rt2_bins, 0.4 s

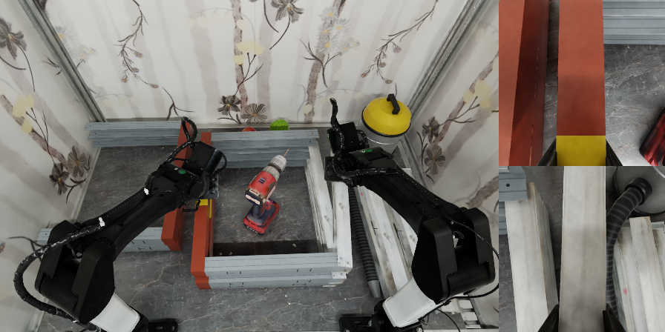R 405 -252 146, 50 -17 -85, -13 -98 12, 35. L 367 147 139, 51 0 -86, 1 -100 0, 33. Camera -81 20 876, 57 -1 -82, -2 -100 -1

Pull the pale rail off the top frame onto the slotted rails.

0 130 128 136 130 128 137 255 133 122 133 122 122 128 255
